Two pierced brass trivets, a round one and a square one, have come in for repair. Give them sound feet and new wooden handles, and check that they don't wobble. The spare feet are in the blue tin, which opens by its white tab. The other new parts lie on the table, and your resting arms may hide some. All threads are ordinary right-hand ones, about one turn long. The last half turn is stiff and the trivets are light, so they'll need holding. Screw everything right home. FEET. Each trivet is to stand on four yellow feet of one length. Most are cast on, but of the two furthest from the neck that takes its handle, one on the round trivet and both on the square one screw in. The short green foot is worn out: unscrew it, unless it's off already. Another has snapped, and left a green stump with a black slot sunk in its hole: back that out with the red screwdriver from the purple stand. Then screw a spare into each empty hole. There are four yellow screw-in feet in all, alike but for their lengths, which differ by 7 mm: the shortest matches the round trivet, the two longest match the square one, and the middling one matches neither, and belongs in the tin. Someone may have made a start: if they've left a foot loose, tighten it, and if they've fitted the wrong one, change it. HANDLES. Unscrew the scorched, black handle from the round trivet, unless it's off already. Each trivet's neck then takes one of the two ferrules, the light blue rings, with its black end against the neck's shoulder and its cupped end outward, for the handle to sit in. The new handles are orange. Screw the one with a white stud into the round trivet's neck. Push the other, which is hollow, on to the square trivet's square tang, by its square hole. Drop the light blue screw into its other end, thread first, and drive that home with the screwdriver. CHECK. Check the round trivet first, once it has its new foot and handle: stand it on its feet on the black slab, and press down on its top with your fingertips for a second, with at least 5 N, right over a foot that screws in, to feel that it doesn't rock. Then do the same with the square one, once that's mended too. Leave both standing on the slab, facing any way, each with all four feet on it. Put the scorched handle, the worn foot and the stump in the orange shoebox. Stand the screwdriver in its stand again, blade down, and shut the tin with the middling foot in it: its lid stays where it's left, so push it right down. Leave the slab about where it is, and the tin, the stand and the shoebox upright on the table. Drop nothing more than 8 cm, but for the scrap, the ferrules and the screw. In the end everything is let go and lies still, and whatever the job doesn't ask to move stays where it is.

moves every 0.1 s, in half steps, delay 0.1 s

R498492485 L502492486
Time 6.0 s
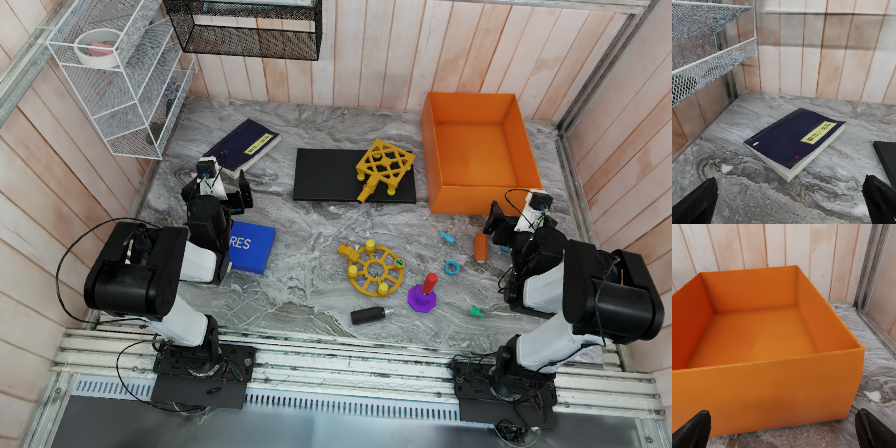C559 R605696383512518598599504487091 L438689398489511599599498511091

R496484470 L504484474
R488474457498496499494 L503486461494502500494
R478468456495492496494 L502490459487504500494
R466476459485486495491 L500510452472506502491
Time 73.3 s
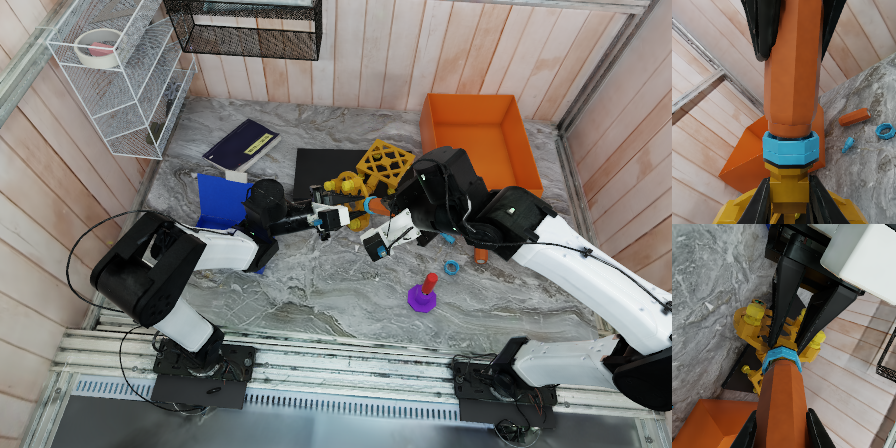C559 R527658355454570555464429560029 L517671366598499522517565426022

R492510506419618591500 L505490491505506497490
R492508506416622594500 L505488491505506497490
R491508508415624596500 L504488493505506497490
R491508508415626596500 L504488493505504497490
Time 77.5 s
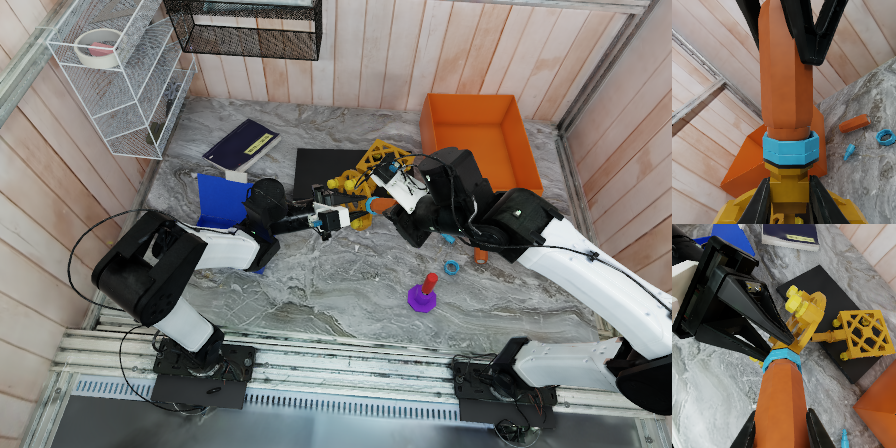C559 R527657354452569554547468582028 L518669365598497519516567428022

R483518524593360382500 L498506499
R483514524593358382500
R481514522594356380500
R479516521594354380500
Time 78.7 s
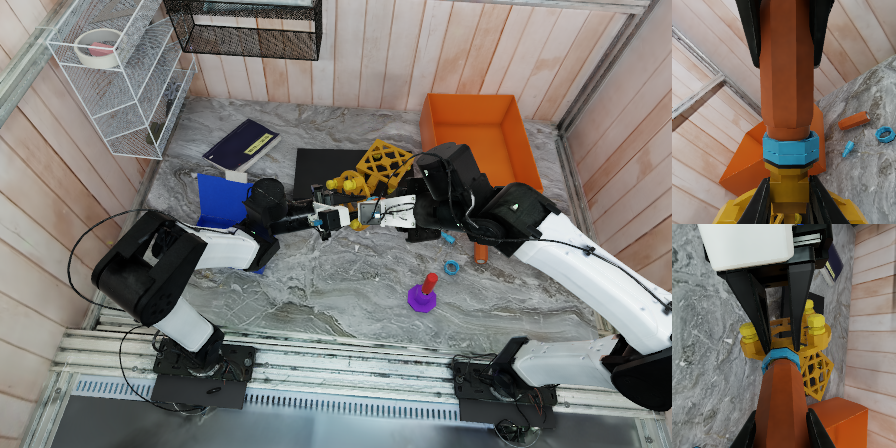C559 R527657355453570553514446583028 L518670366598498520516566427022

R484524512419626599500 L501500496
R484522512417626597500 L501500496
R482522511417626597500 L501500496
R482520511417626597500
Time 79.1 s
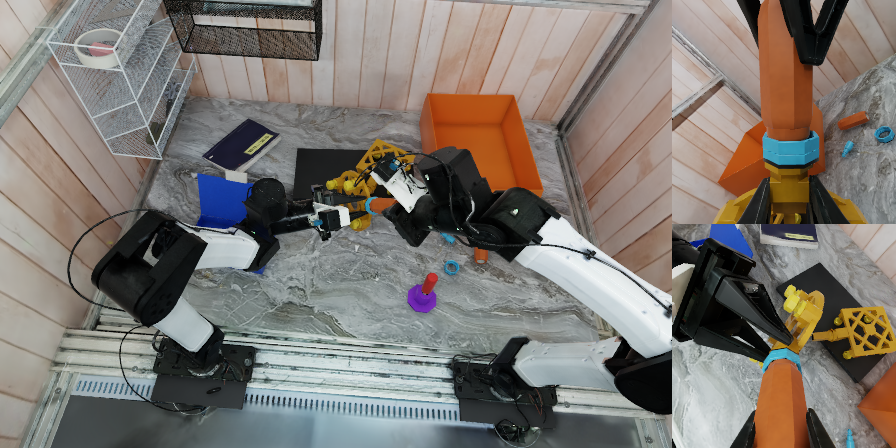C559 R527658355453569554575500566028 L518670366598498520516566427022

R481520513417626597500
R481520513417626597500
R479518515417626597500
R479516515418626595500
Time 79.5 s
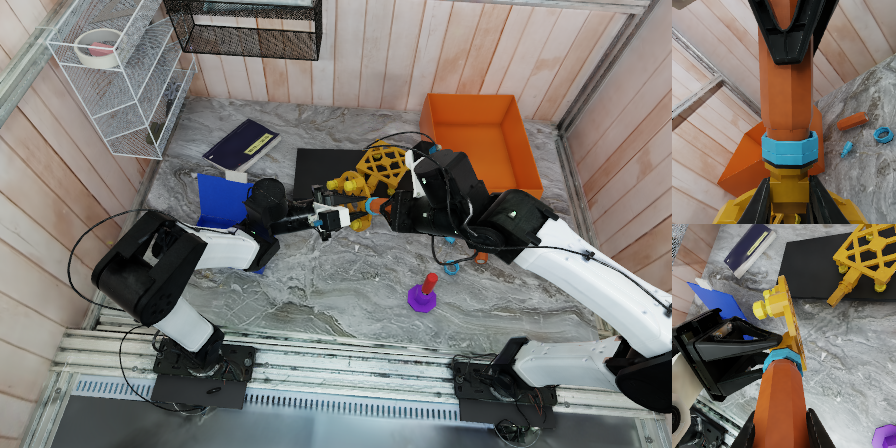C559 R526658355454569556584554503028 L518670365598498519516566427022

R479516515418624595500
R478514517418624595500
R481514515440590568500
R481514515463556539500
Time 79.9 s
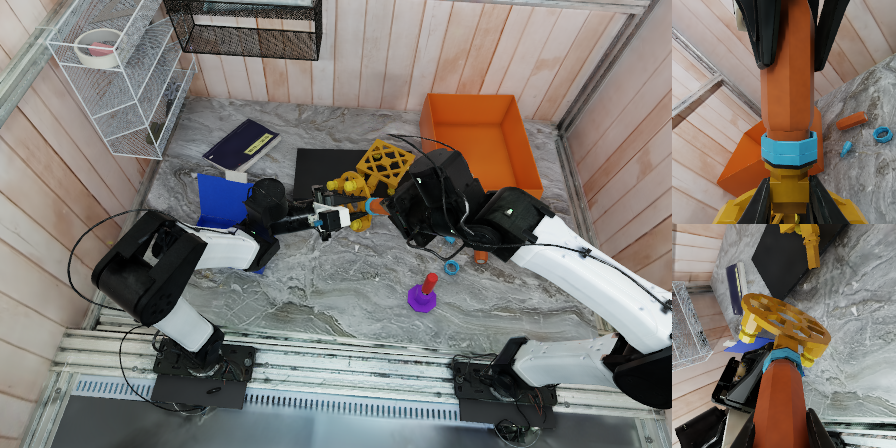C559 R526657355456571555538571440028 L518670365598498519516566426022

R481516513482528518500
R481516513492514506500
R481516513496508501500
R481516513
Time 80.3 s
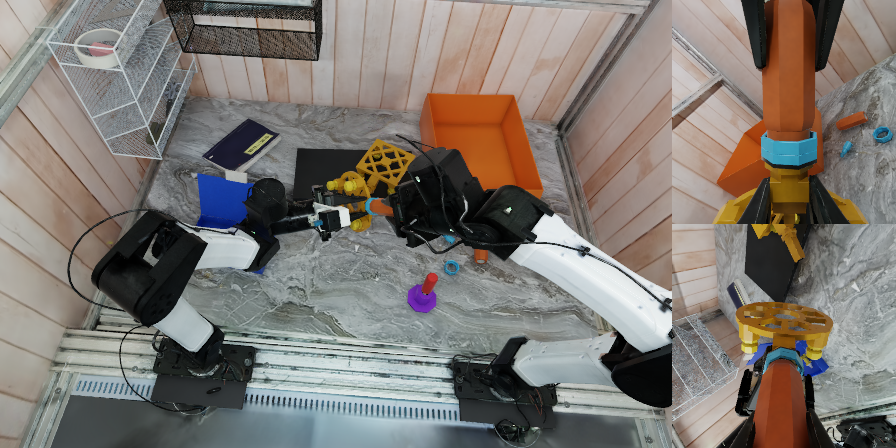C559 R526657355456571556523569431028 L518670365598498519516566426022

R481516513
R481516513
R481516513
R481516513
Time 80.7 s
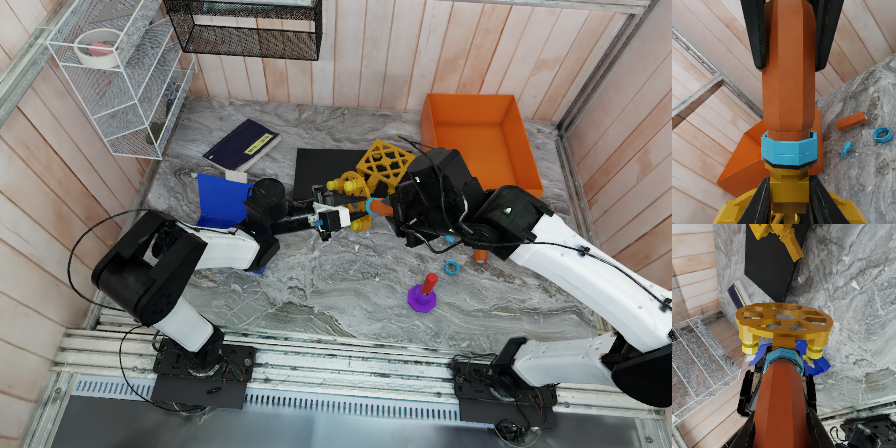C559 R526657355456571556522568430028 L518670365598498519516566426022

R481516513
R481516513502498494500
R481516513502500494500
R488506507499502496500
R494496498499504496500
R494496498499504496521
R494500500499502496521
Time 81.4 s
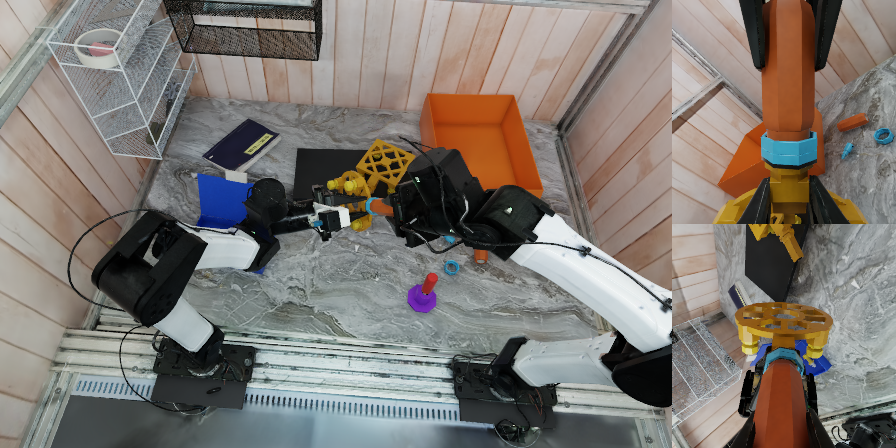C559 R526656354456570556521568430036 L519668363599496516514568428022

R496504505500502494513 L494512513495494503490
R498504506502502494500 L485536545485478510490
R498502506502502492500 L487548552480476513490
R498502506502500492500 L490548549480478513490
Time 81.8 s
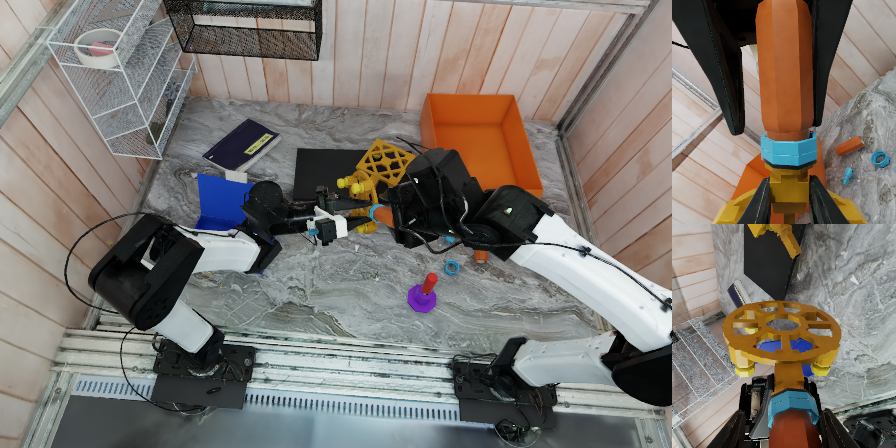C559 R525657354456571555520568429048 L519664359599491508512572432022

R500502506525466466500 L494544540480480511490
R505500504545430438500 L497540530483484509490
R508498502562400416500 L498532520487488509490
R510496503571384406500 L499520512492494506490
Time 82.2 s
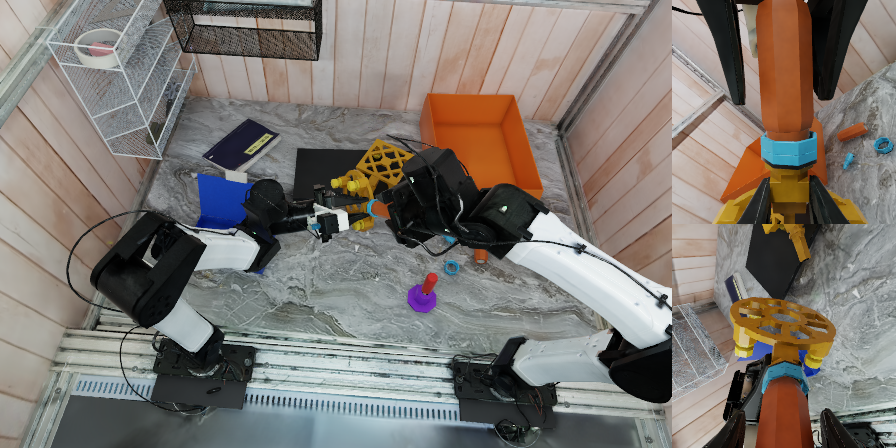C559 R525657355457571555548570448048 L519668363599496516515568428022

R510496501577376400500 L499512504495498503490
R509496498578372398500 L500506500
R509496498580370398500
R509496498580368398500 L499498496
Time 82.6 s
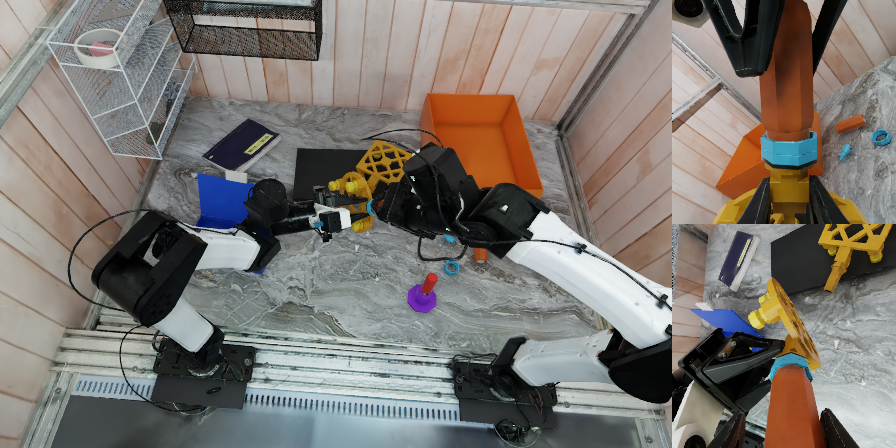C559 R525657355457571555589544513048 L519670364598498518515566427022

R509496497580368398500 L499496496
R506496495580368397500 L499496496
R506496493582368397500 L499496496
R506494493582370397500 L499496496
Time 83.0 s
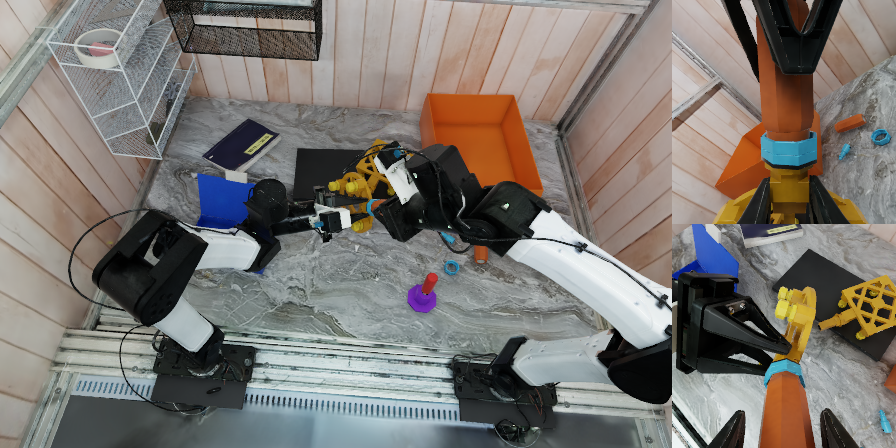C559 R525657355456572555568487572048 L519670364598498518515566427022

R506494493582370397500 L499496496
R506496493582370399500 L499496496
R506496493582370399500 L501496498
R506496493582370399500 L501496498
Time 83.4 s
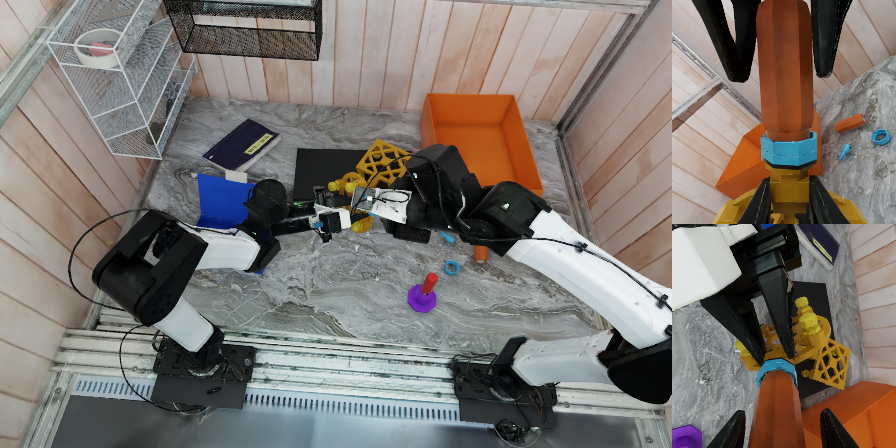C559 R525657355456571555498439579048 L519670364598498518515566427022

R506494493582372399500 L501496498
R507494496582372399500
R507496496559406426500
R506494495538440455500
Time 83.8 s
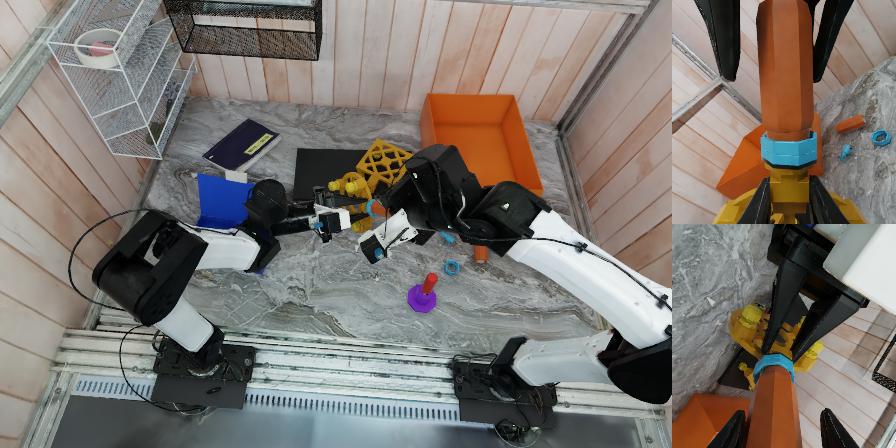C559 R526658355456571555432434532048 L519670364598497518515567427022

R507494496519470478500
R506494495509484490500
R507494496506492495500
R507494496502494499500
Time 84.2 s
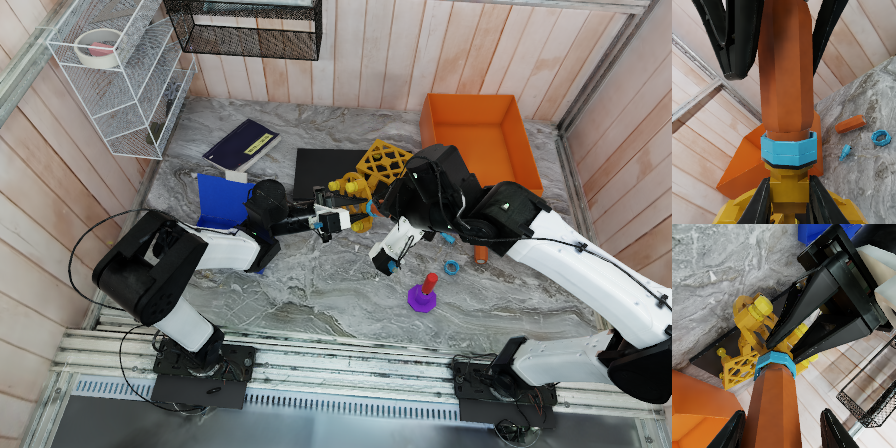C559 R526658355456571555423439518048 L519670364598497518515567427022

R506496495
R504498495
R500502494
R499506496
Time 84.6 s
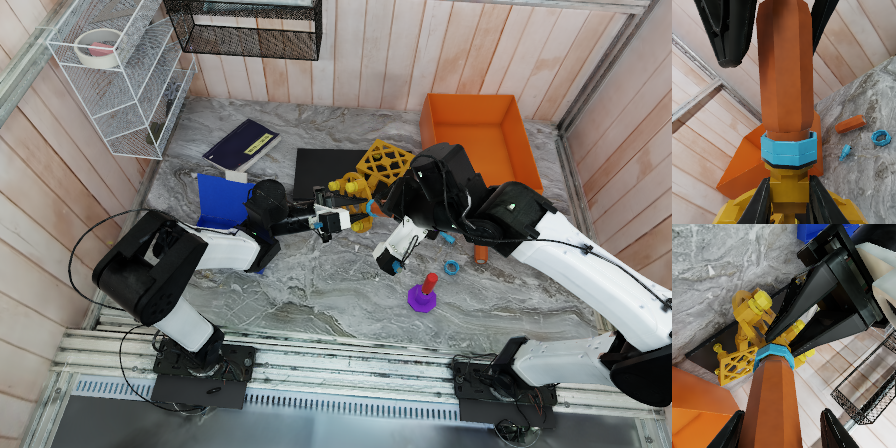C559 R526656355455570555423438516048 L519670364598497518515567427022

R501506496
R501506496
R502506499
R502506499
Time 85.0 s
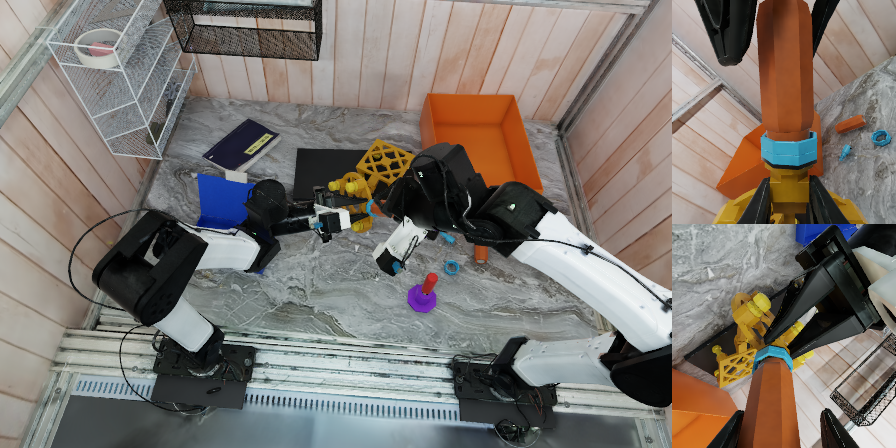C559 R526656355455571555423438516048 L519670364598497518515567427022

R502506499
R502504499
R502504499
R502504501
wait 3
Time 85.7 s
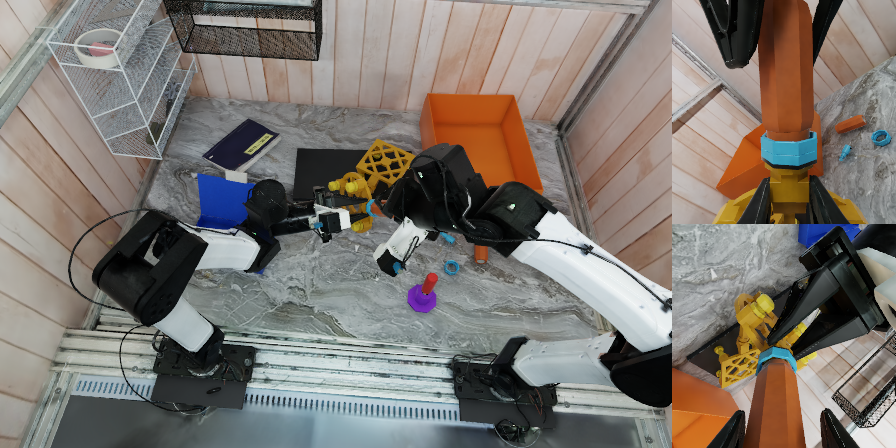C559 R527657355455571554423439517048 L519670364598497518515567427022

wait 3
R502500494499502498500
R504500487499502496500
R503500488499502496495
R504496493501500498495
R501494496501500498495
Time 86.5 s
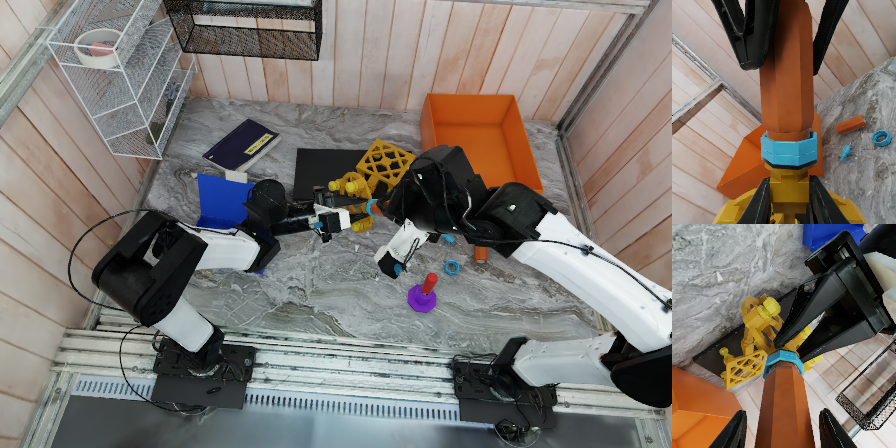C559 R527658354456572554422440518044 L518670364598497518515567427022

R501494498502500499495
R501494498502500499495
R498492499502500499495
R498492499502500499495
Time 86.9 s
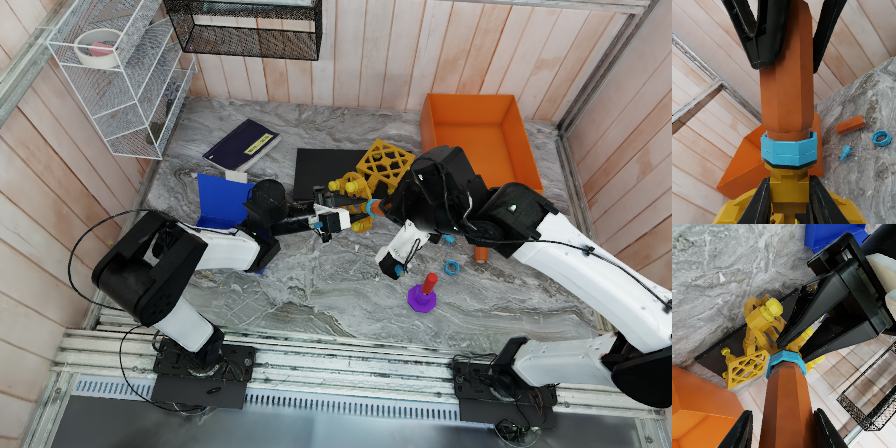C559 R528658353457573553422440518038 L518670364598497518515567427022

R498492499502500501495
R499492502502500501495
R499492502502502501495
R499494502502500501495
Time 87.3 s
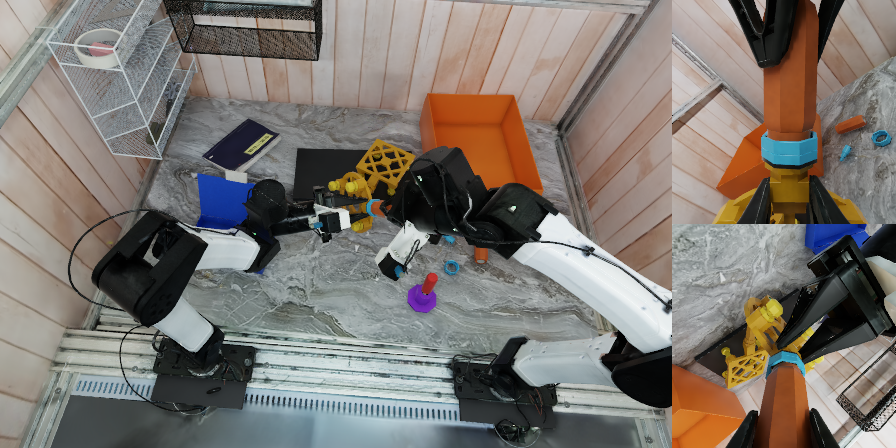C559 R528657353457573554422440518030 L518670364598497518515567427022

R499496502500500500495
R500498500500500500495
R498498499500500500495
R498500501500500500495
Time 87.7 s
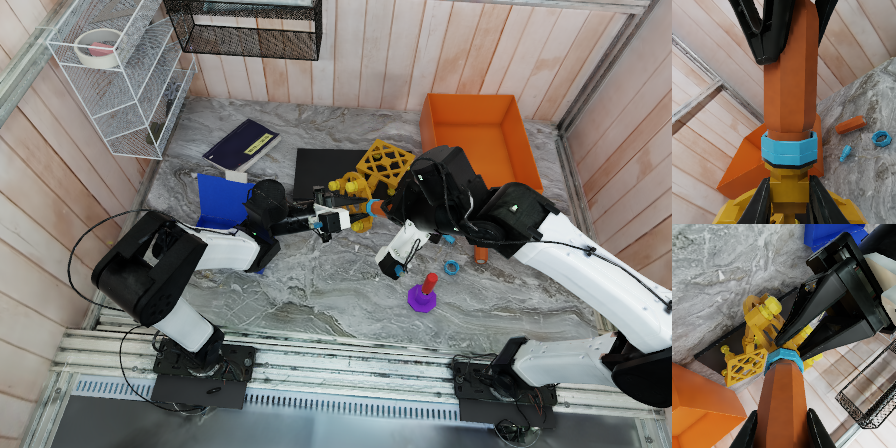C559 R528657353457572554422440518029 L518669364598497518515567427022

R498502501482532526508
R499502502461564553500
R499504502447590574500
R499504502439604586500
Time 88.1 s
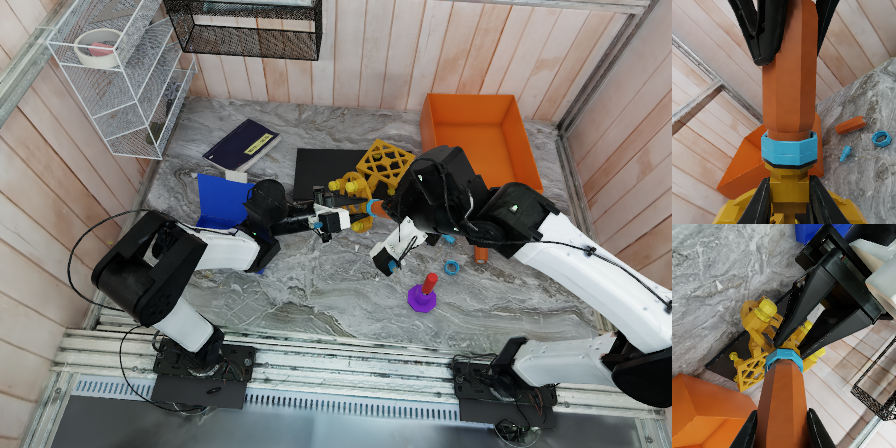C559 R527657353457572554438433541029 L518669364598497518515567427022

R499506502435612593500
R499506502432614595500
R499506504430616596500
R498506506428618596500
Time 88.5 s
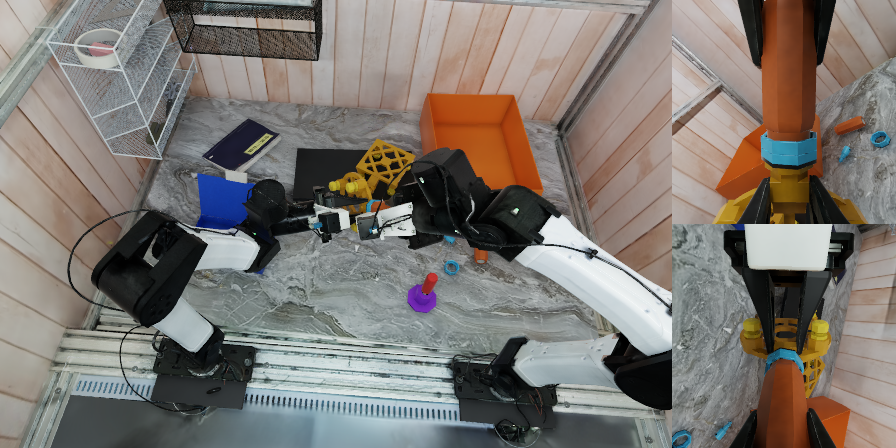C559 R527657352456572554500440580029 L519669364599497517515567427022

R500506506428618598500
R500506506428618598500
R500506506428618598500
R500506506428618598500
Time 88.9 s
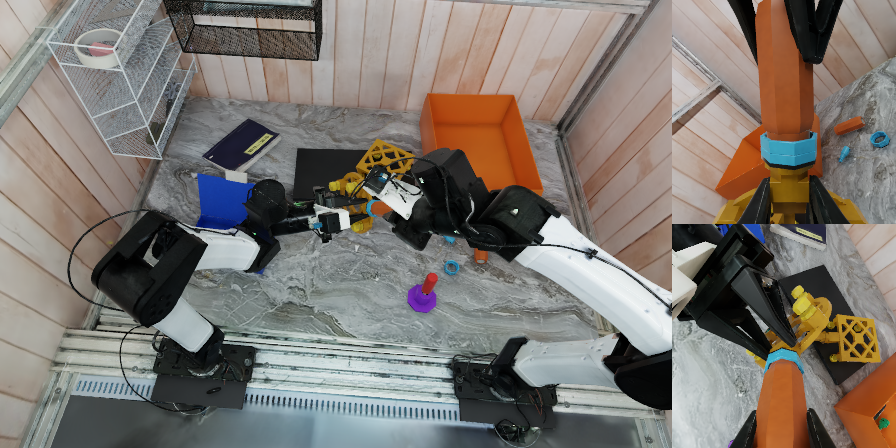C559 R527657353456572554564482575029 L519670364599497517514567427022

R500508506428616598500
R500508506428616598500
R500506506428616598500
R499506504426616597500
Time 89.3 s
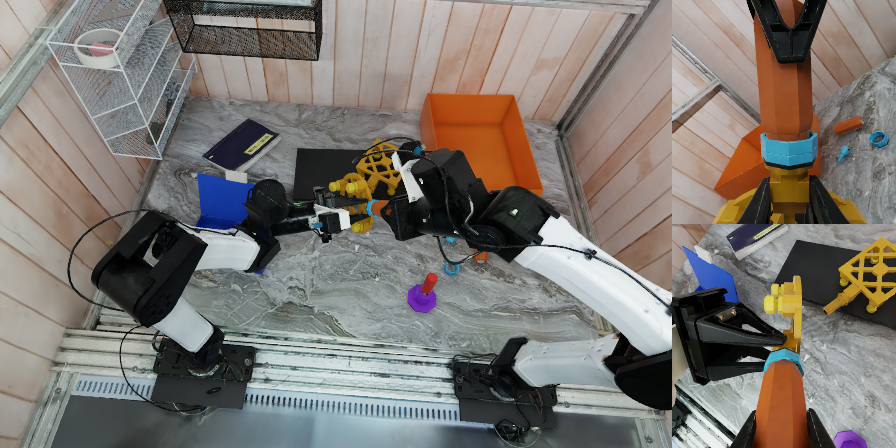C559 R527657353456571554590536526029 L519670364599497517514566426022

R499506504426616597500
R499506504426616597500
R499506504428616598500
R499506504428616598500
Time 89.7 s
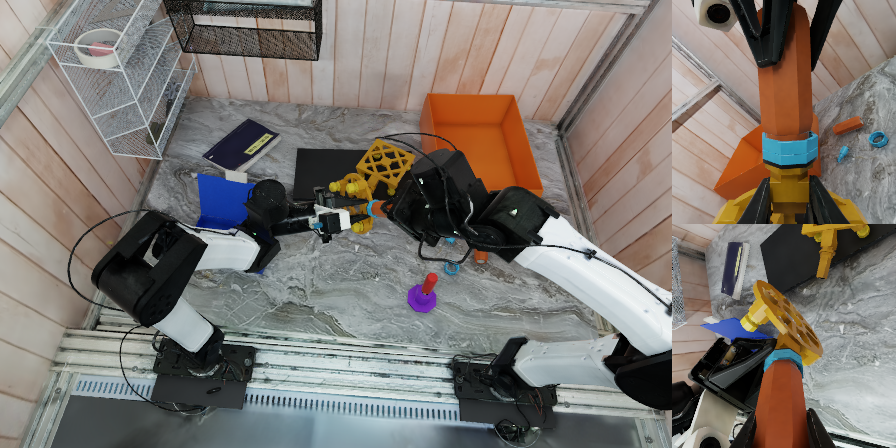C559 R527657353456571554562568461029 L519670363599497517514566426022

R500506506448584572520
R501506504468554545520
R501506504485528523511
R501506504492514512500
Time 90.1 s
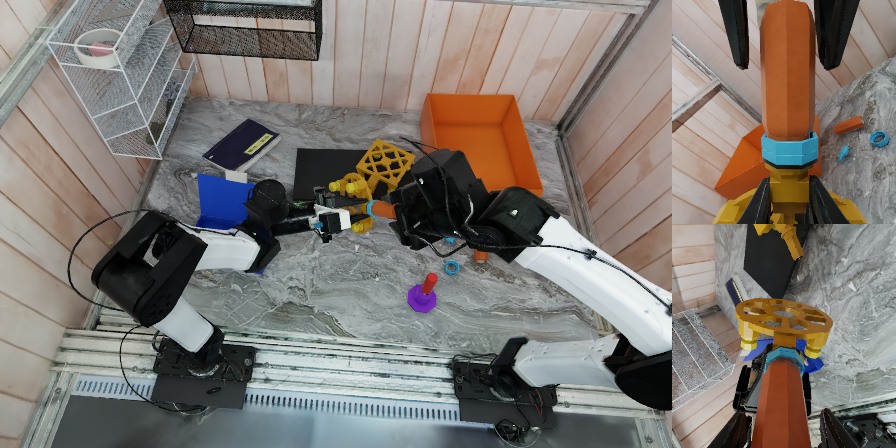C559 R527657353455571555524568431048 L519670364598497517515566427022

R501508504498508506500
R501506504
R501506504522468473500
R501504504546432443500
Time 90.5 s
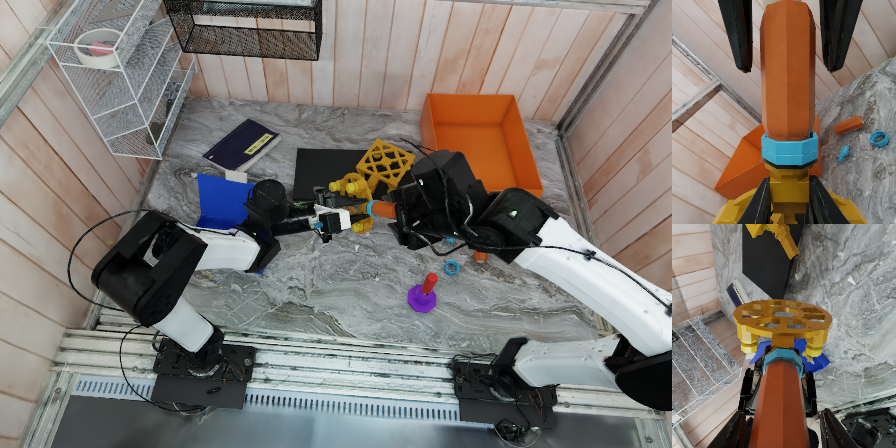C559 R527657353455571555522568430048 L519670364598497517515566427022

R501500502566402417500
R499502502576386406500
R501502502582378399500
R501500502583374395500
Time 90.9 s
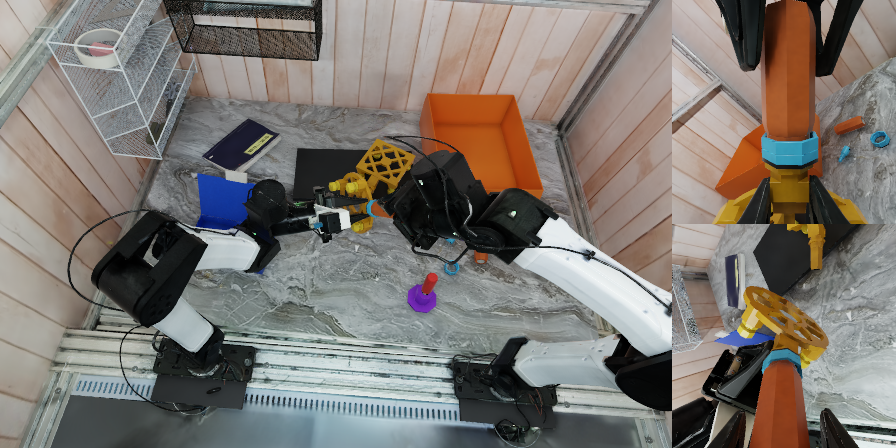C559 R527657353455571555572565476048 L519670364598497517515566427022

R500500500585372394500
R500500500586370392500
R500500500586370392500
R502500501587370390500
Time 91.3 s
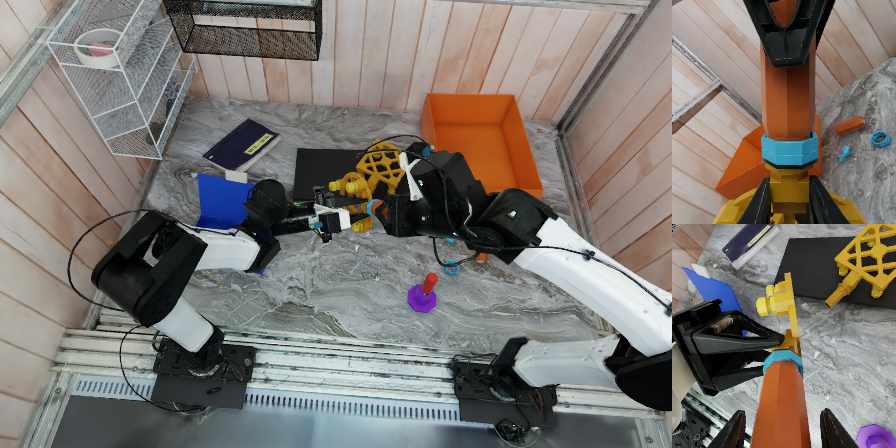C559 R526657353455571555587521544048 L519670364598497517515567427022

R501500502587370390500
R501500502587370390500
R501500502587368390500
R502500501587368390500
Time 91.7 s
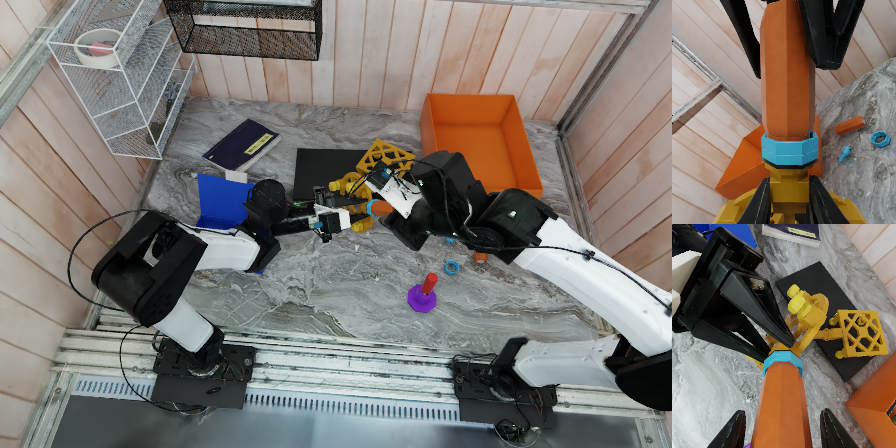C559 R527658353456571556542462582048 L519670364598497517515567427022

R500500500587368388500
R500500500587366388500
R500500500587366388500
R498500499587366390500
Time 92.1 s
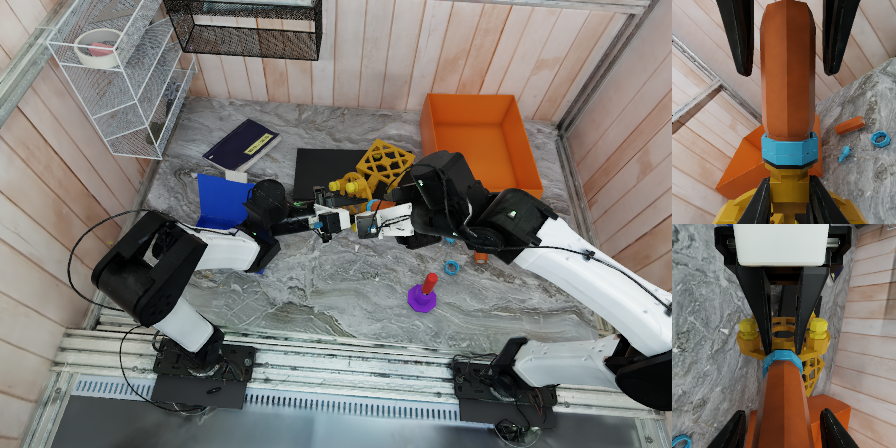C559 R527658353457570556467430563048 L519670364598497517515567427022

R498500499564400419500
R498500499542434448500
R498500499523464471500
R499500498513480485500
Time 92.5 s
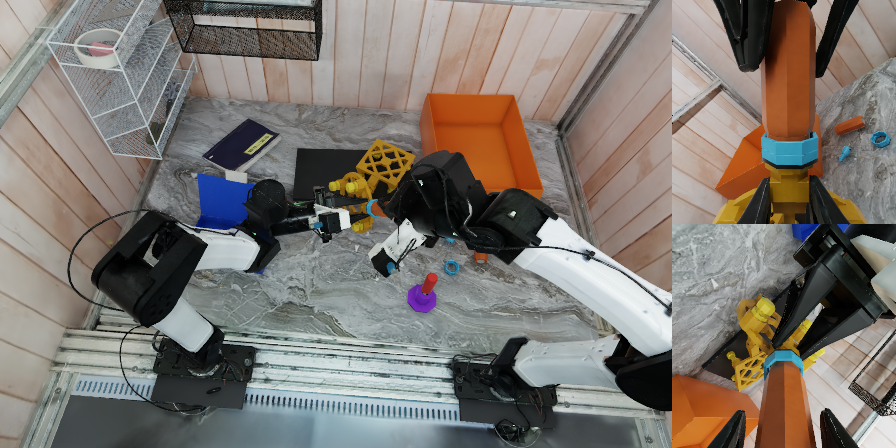C559 R527658354456570556428435524048 L519670364598497517515567427022

R499500498507488492500
R499502498504492495500
R499502498503494497500
hold
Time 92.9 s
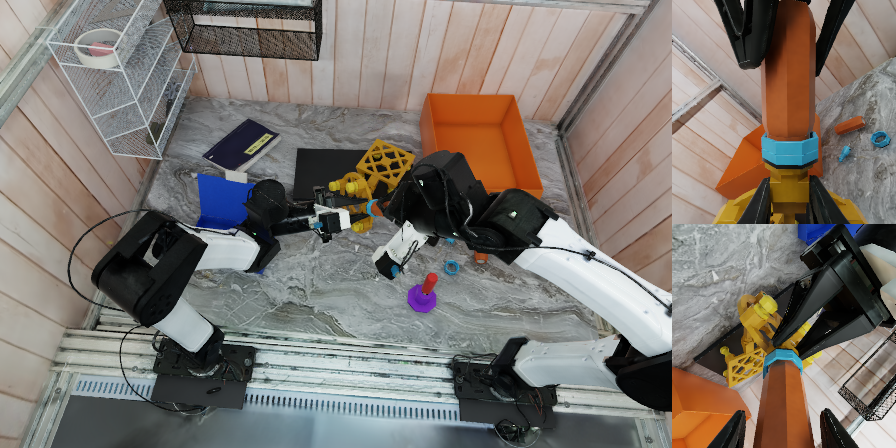C559 R527658354456570557425437520048 L519670364598497517515566427022

hold
hold
hold
R498500499481526523500
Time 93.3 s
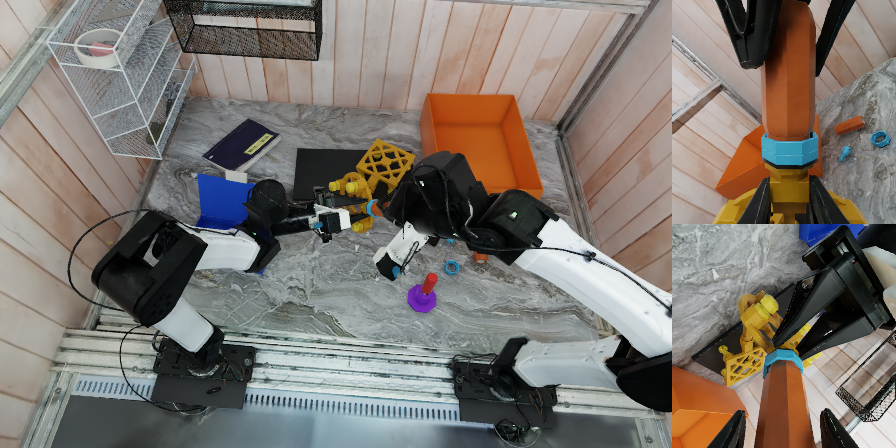C559 R527658354456570557424437519048 L519670364598497517515566427022

R498500499463554548500
R500500500447578566500
R500500500440592576500
R499498496452570557500
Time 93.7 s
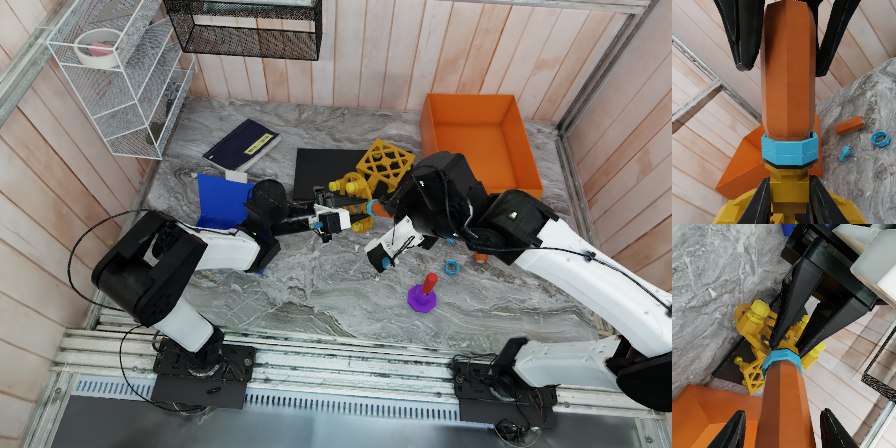C559 R527658353456570557450429549048 L519670364598497517515566427022

R500496494465544535500
R498496491478524519495
R498496493486512511495
R497496495492508506495
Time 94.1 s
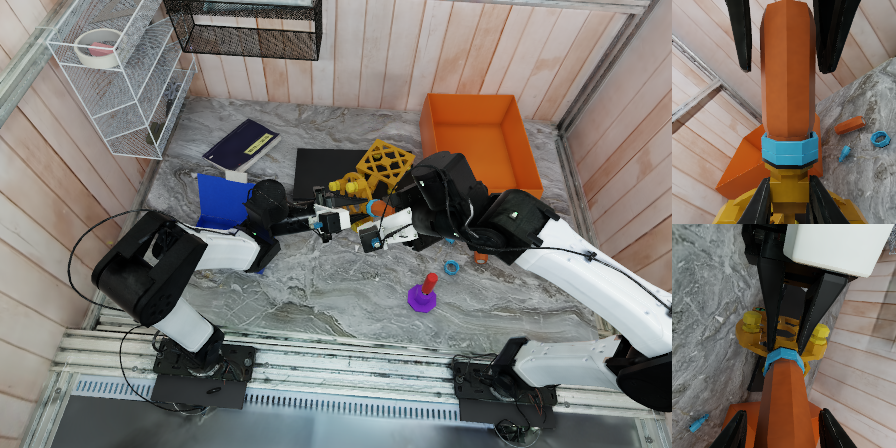C559 R528658353457571556470430565044 L519670364598497517515566427022

R497496497493504504495
R497496497495504503495
R497496497495502503495
R497496497496502501495
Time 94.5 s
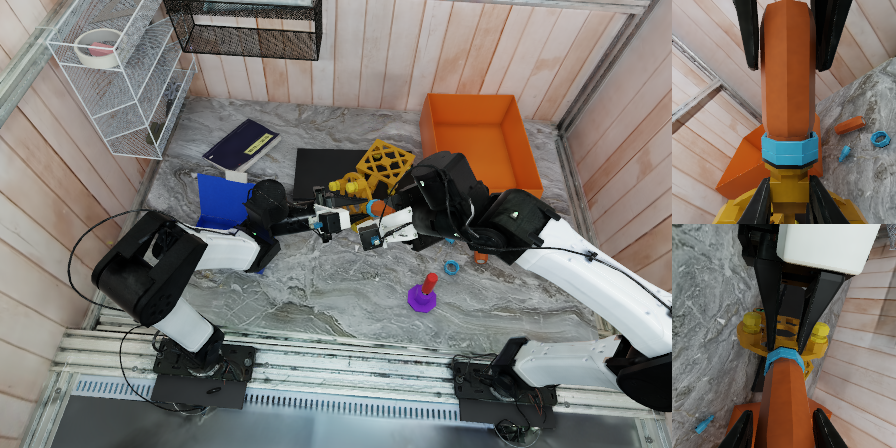C559 R528657353457571556472430566037 L519670364598497517515566427022

R496500499496500501495
R496502499498500499495
R498504499498500499495
R500502500500500500495
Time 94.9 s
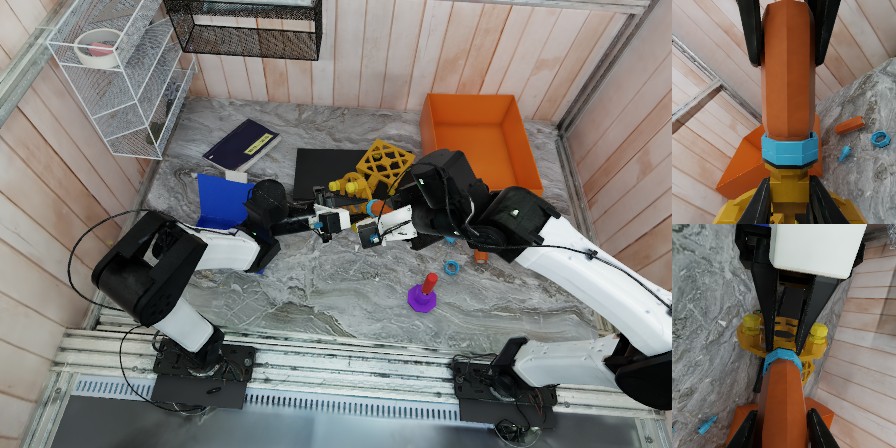C559 R527657353457571555473431567031 L519670364598497517515567427022

R500502500500500500495
R500502500500500500495
R500502500500500500495
R500502500480532525508
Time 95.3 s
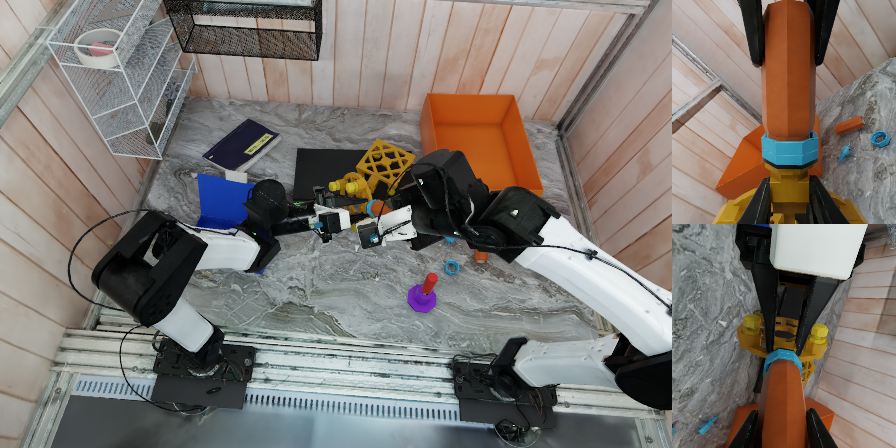C559 R527657353457571555473431567030 L519670364598497517515566427022

R500504500462564551500
R500504500445590573500
R500506500437604586500
R500506500433610593500
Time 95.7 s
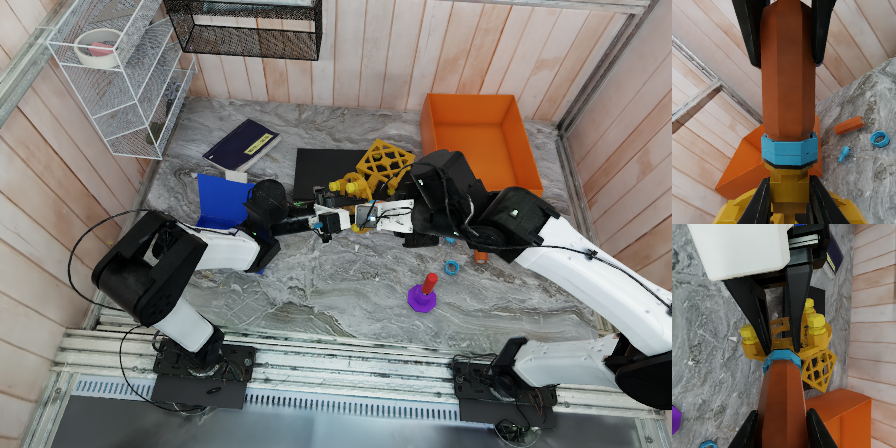C559 R527657352457571555516446582030 L519670364599497517515566427022

R500506500432614595500
R500504500429616598500
R500504500429616598500
R500504500427616599500
